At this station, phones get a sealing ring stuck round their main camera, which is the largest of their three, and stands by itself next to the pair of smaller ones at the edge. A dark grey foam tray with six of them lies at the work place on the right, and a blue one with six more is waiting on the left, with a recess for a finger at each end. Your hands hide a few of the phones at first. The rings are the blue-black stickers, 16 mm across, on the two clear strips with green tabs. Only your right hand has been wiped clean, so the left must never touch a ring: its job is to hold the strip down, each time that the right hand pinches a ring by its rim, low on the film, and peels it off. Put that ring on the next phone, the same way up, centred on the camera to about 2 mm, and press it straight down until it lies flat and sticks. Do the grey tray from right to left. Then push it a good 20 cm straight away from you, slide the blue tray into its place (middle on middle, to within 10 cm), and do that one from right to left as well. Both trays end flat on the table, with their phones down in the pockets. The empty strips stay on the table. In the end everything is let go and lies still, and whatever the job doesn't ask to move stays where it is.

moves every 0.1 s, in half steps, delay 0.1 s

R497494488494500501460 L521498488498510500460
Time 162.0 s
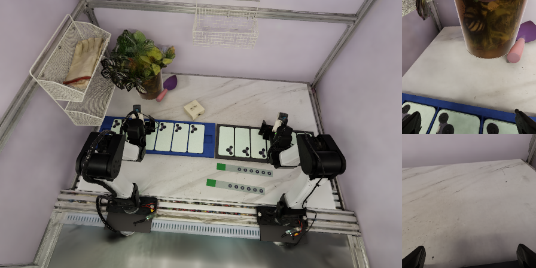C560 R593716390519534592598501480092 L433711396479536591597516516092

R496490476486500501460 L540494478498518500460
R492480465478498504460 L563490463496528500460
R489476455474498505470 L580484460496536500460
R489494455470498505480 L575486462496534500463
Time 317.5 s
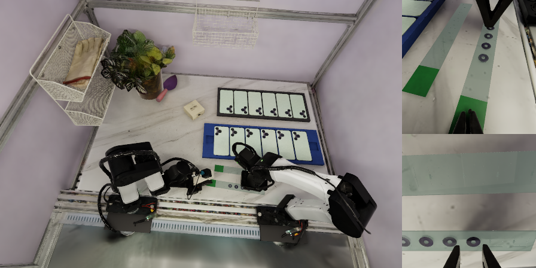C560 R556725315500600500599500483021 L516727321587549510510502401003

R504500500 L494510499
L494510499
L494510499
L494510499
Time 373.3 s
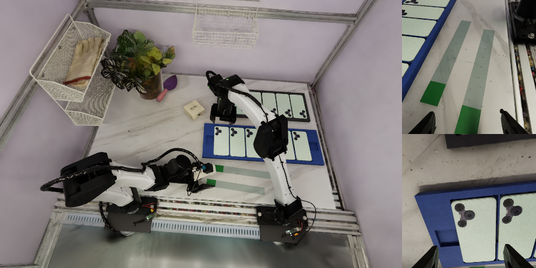C560 R529708385501600500598499483064 L516714321586550509509501400063

L498504500
L498504500
L498504500
L498504500
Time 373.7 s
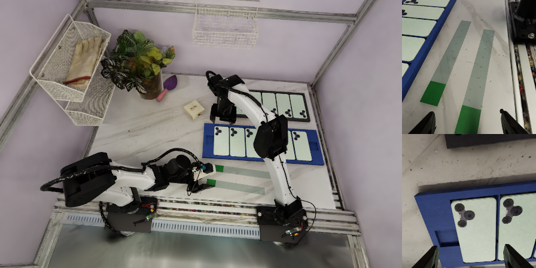C560 R529709385501600499598499483064 L516714321586550509509501400063

L498504500
L498504500
L498504500
L498504498
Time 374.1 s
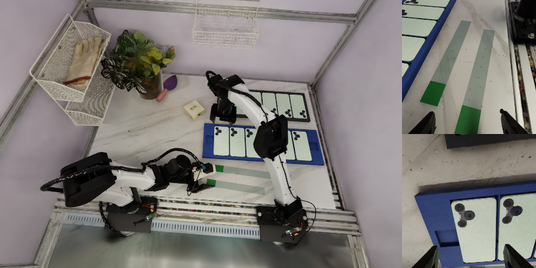C560 R529709385501600499598499483064 L516714321586550509509501400063

L498504498
L498504498
L498504498
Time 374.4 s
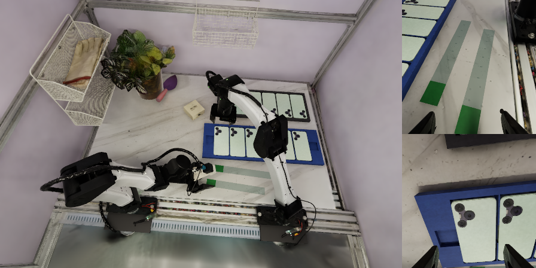C560 R529709385501600499598499483064 L516714321586551509509501400063

L498504498
done
